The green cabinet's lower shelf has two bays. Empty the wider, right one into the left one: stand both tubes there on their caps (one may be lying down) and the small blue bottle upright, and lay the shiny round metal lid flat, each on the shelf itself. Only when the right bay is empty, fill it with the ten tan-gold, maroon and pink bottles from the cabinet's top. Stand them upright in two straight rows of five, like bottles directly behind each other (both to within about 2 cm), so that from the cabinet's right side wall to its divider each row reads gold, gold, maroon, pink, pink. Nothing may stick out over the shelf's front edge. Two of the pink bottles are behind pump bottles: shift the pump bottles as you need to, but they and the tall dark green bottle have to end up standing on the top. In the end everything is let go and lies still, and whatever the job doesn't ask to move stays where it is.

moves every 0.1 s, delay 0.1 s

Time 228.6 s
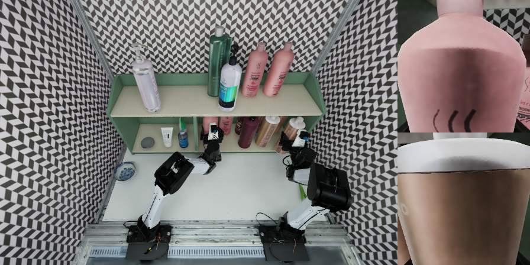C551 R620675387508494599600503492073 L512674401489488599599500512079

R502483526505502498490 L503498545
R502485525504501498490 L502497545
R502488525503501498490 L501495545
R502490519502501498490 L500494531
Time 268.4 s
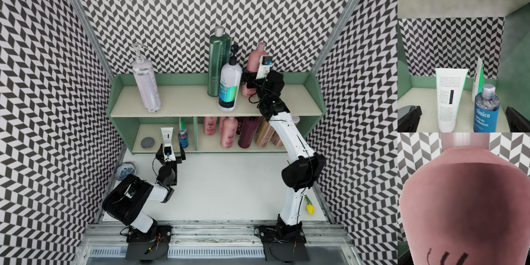C551 R562604426492488599600500508087 L461676369491488599600499509094

R498500500500499500460
R498500499500500500460
R498500499500500500460
R498486499502500500490
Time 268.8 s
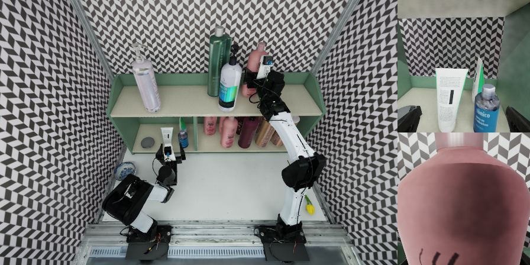C551 R563604426492488599600501508080 L461676369491488599600499509094

R500472499504500500490
R500473499504500500490
R501474495506500501490
R502474491507500501490
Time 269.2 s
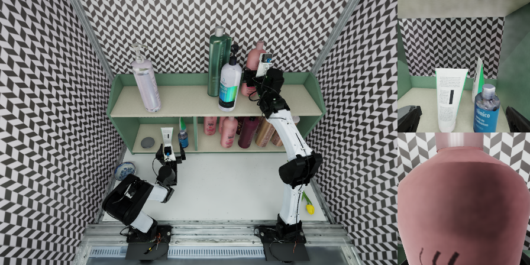C551 R562604428492492599600500508079 L461676369491488599600499509094

R502474491508500501490
R502474491508500501490
R501474491508500501490
R501474491507500501490
R502475491507500501490
R502475491507500501490
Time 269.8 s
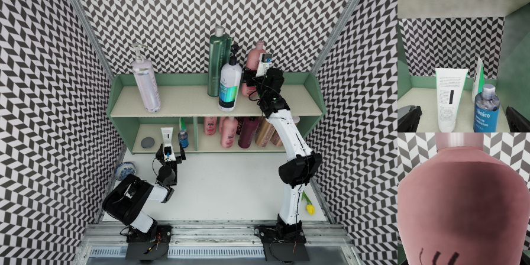C551 R562604428492492599600500508079 L461676369491488599600499509094

R502475491508500501490
R502476491508500501490
R502476491508500502490
R502477492507500502490
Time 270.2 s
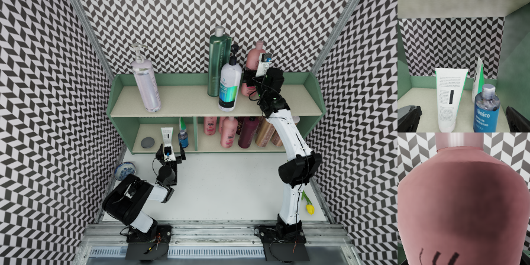C551 R562604428492492599600499508079 L461676369491488599600499509094

R502477492507500502490
R503477492507500502490
R502478492507500502490
R502480493506500502490
R501482493506500502490
R502483494505500502490
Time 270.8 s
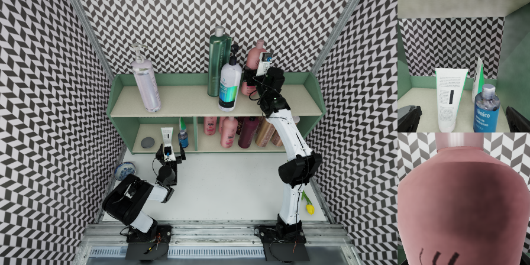C551 R562602428492490599600500508079 L461676369491488599600499509094

R501486494505500501490
R502487495504500501490
R501489495504500501490
R501489495504500501490
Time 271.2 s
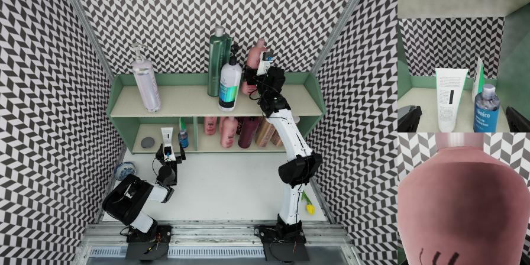C551 R562601427492489599600500508079 L461676369491488599600499509094

R501489495504500501490
R501490495503500501490
R501490496503500501490
R501491496503500501490
R501493498
R500495499
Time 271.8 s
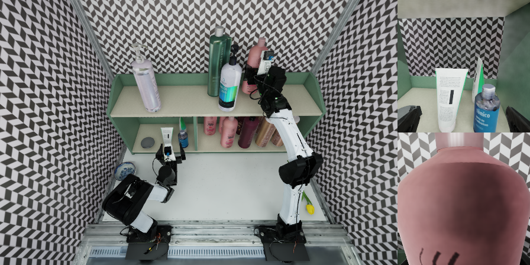C551 R562599426492488599600500508079 L461676369491488599600499509094

R500497500
R500498501
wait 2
R499498501
R500498501
R500498501
R500498501
R500498501
R500498501
R500500491
R500503481
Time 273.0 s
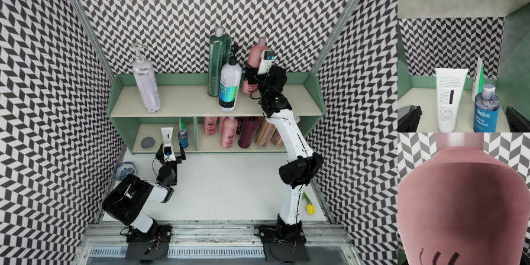C551 R562599426492488599600500508079 L461676369491488599600499509094

R501498467
R502484457505500501490
R501478451506500502490
R502479450507501502490
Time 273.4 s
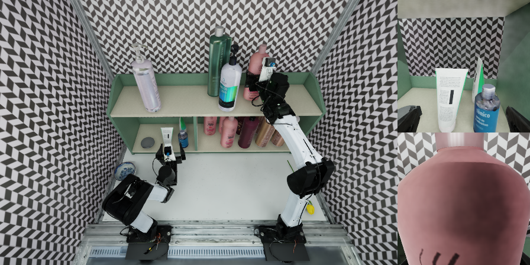C551 R563603415491492599600500509079 L461676369491488599600499509094

R504484451506501502490
R505491455505502501490
R506497458503502501490
R505502461
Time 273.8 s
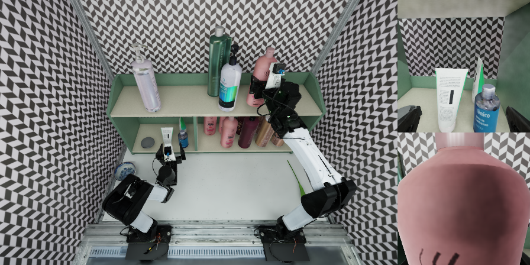C551 R564599400490488599600501510079 L461676369491488599600499509094

R505506463500502500490
R504508463
R504508464499502499490
R504509464498502499490
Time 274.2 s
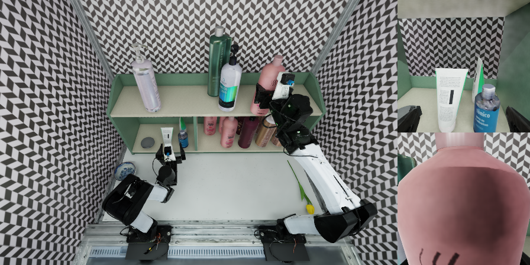C551 R566598382491486599600502509079 L461676369491488599600499509094

R501513466498503499490
R498521469498503499490
R488535482497503498490
R480545496496503498490
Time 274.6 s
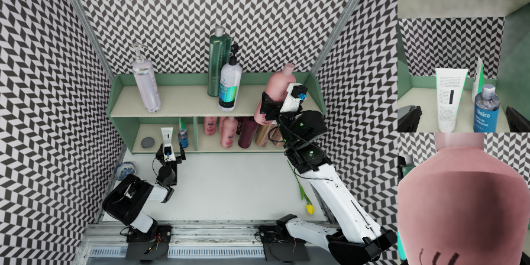C551 R566597368492482598600504509079 L461676369491488599600499509094

R474550510495503497490
R471552517495503496490
R473550519496503496490
R473546520497503497490
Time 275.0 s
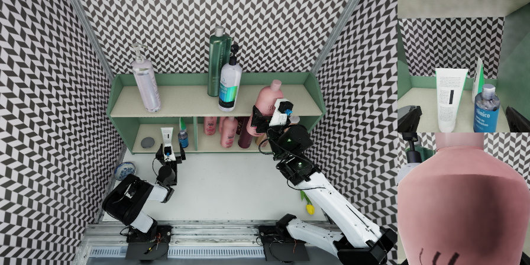C551 R558611365491485598600502510079 L461676369491488599600499509094

R472546519497503497490
R470547517497503497490
R469549514497502497490
R469549512498502497490
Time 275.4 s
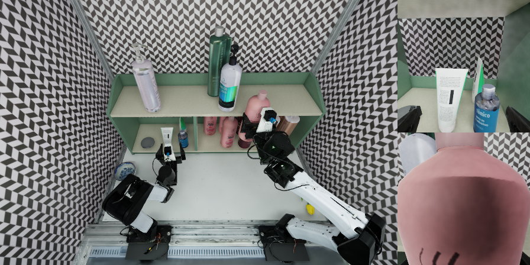C551 R551622367492486599600502508079 L461676369491488599600499509094

R469550511498502497490
R469550510498502497490
R470550509498502497490
R470550508498502497490
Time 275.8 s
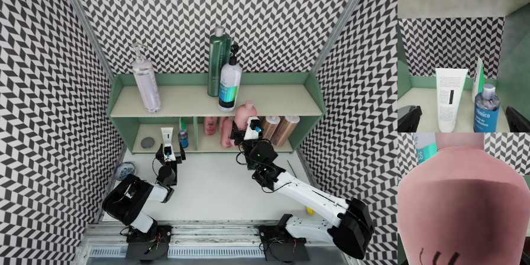C551 R543633367492487599600502508079 L461676369491488599600499509094

R471551507497502497490
R470552506497501496490
R470553505497501496490
R470555505497500495490
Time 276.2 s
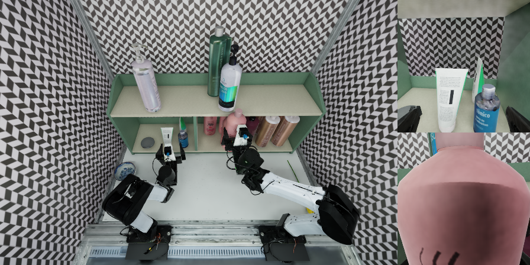C551 R534645368493487599600503508079 L461676369491488599600499509094

R470557504496500495490
R471557504496500494490
R478546503496501494490
R479542503497500495490
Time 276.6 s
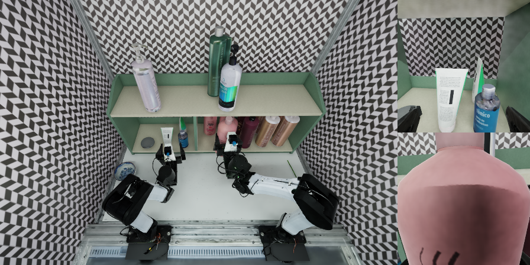C551 R526656368492488599600502508079 L461676369491488599600499509094

R480539503497500495490
R479539503497500495490
R480537503496500494490
R480534504497500494490
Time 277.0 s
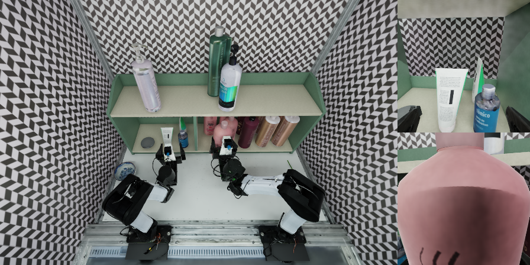C551 R523661368493487599600504507079 L461676369491488599600499509094

R482528505498500495490
R482526506498499495490
R483525505498499495490
R483526504498499495490
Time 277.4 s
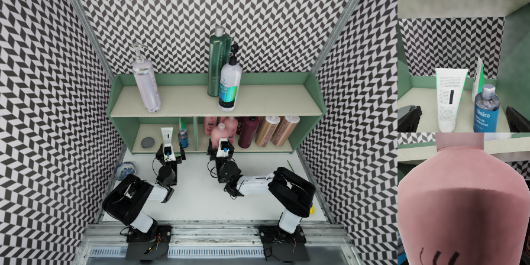C551 R521664368494486599600505507079 L461676369491488599600499509094

R482528504497499494490
R481530504497498493490
R483529504496498493490
R485527504496498492490
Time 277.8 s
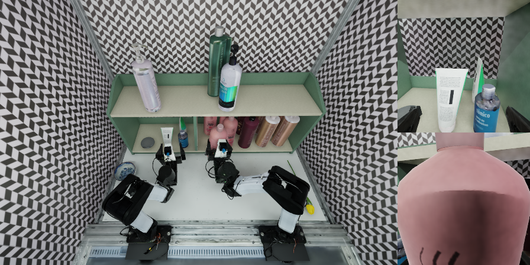C551 R519666368495485599600507506079 L461676369491488599600499509094

R487525504496498492490
R487524504496498492490
R487525504496498492490
R487526504495498491490
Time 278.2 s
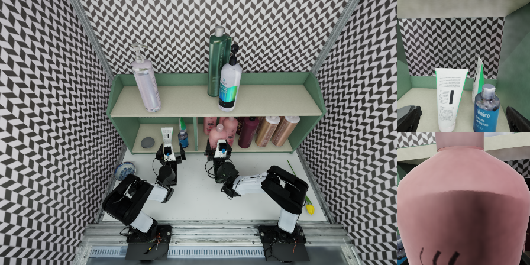C551 R518666368495484599600507506079 L461676369491488599600499509094

R488525503496498492490
R491519502496498493490
R494511501497499495490
R496504501499499497490
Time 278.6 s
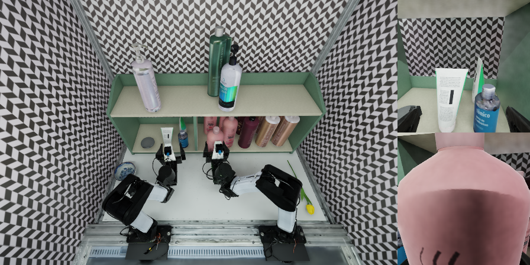C551 R516672369493489599600501507079 L461676369491488599600499509094

R498500500
hold
hold
hold
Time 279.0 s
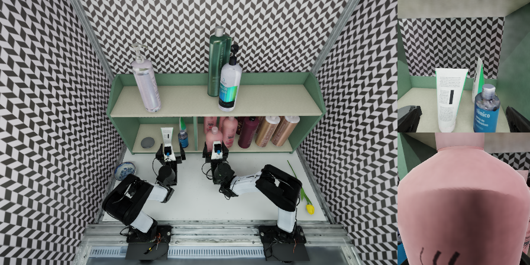C551 R515672369493489599600500507079 L461676369491488599600499509094

hold
R500503515
R499505529
R498506541
R502508547
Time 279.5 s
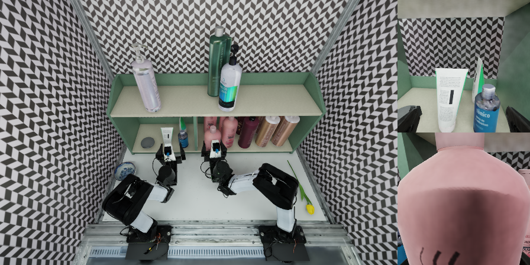C551 R513673373492488599600499508079 L461676369491488599600499509094

R503507547
R500505545
R497501543
R496498540
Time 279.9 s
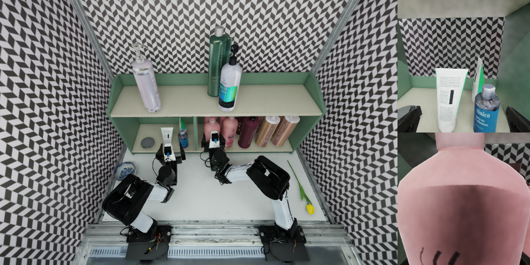C551 R514676391493489599600498507079 L461676369491488599600499509094

R498496530
R501504521
R502510514
R502513511500500502490
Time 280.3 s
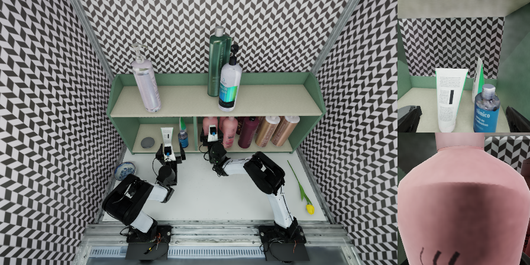C551 R512678398491490599600498509079 L461676369491488599600499509094

R504510510
R507500508501502503490
R507499507501502503490
R508502505501502503490
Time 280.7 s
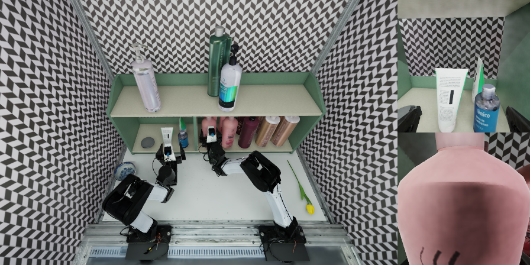C551 R511682400489491599599496510079 L461676369491488599600499509094

R508505505501503503490
R508508504501503503490
R508510504500503502490
R508511504499503501490
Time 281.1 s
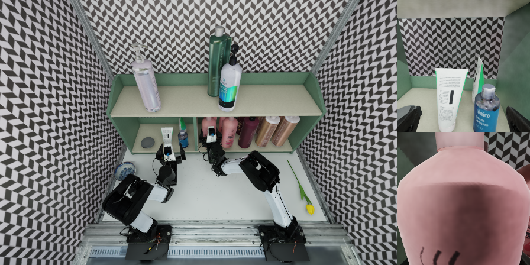C551 R511683400489489599599498510079 L461676369491488599600499509094

R508510504498503501490
R508510504498503500490
R508510504498503500490
R508510504498503500490
R509510504498503500490
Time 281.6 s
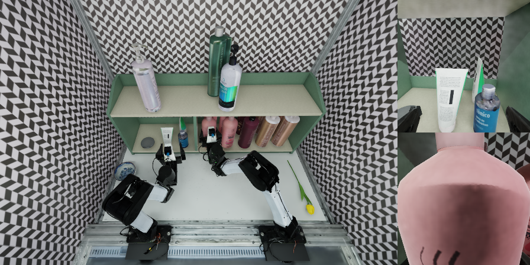C551 R511683400490488599599499510079 L461676369491488599600499509094

R508510503498502500490
R507510503498502499490
R506510503497502499490
R505509502497502498490
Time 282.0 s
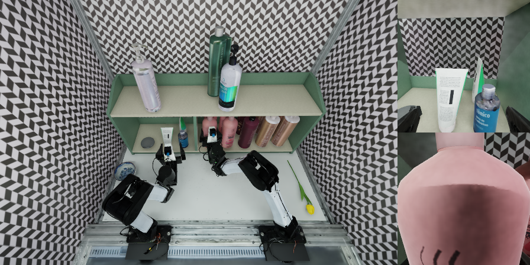C551 R511683401490488599599500510079 L461676369491488599600499509094

R505509502497502498490
R504509502497501498490
R504509501497501498490
R504509501497501498490
R504509501497501498490
R503509501497501498490
R503509501497501498490
R503509501498501498490
R503508501498501498490
R502508501498501498490
R502508500498501497490
R502508500498501497490
R502508500498501497490
R502508500498501498490
R502508500498501498490
R502508501498501498490
R502508501498501498490
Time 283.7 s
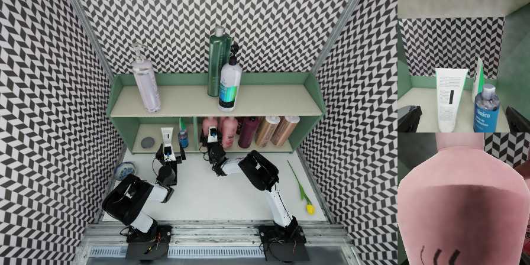C551 R512683401490487599599501510079 L461676369491488599600499509094

R501508501497501498490
R501507501498501498490
R501507501498501498516
R501507501498501498516
R501507501498501498514
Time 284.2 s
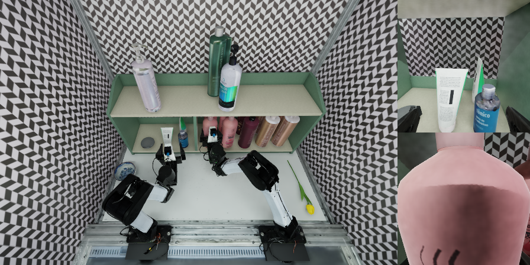C551 R513683401491488599600501509087 L461676369491488599600499509094

R496502498
R495502497
R495502498
R495502498
R495501498
R496501498
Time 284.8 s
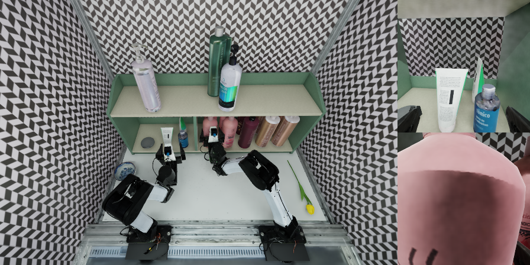C551 R513684401492489599600500508094 L461676369491488599600499509094

R497500498
R497499499
R497498499
R499485485503499503500
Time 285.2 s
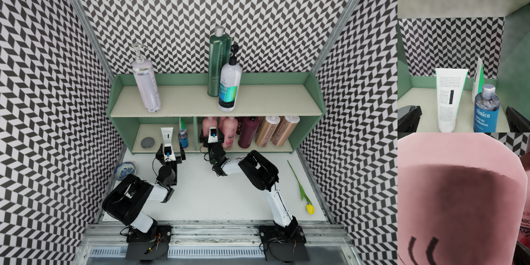C551 R513685401492490599600499508094 L461676369491488599600499509094

R501472472506499506500
R503468460506500506500
R504457455508500508500
R503448453510500511500
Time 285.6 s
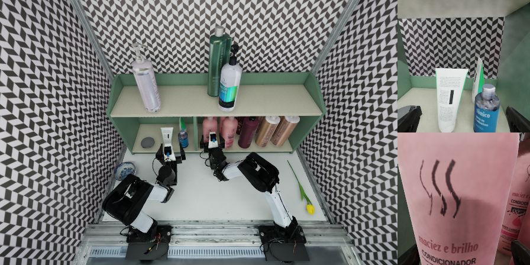C551 R515691392493496600600494507094 L461676369491488599600499509094

R501446455511498512500
R500451466511498512500
R500458472509498511500
R500463475508498510500
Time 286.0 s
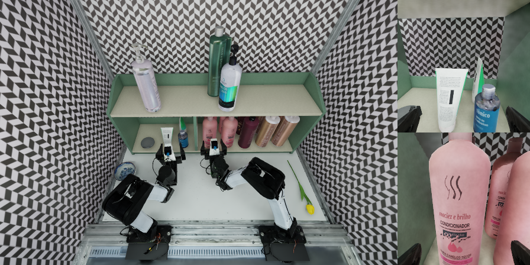C551 R515687381494494600600495506094 L461676369491488599600499509094

R499465475507497509500
R497463477508497509500
R496462481508497510500
R497463484508497510500
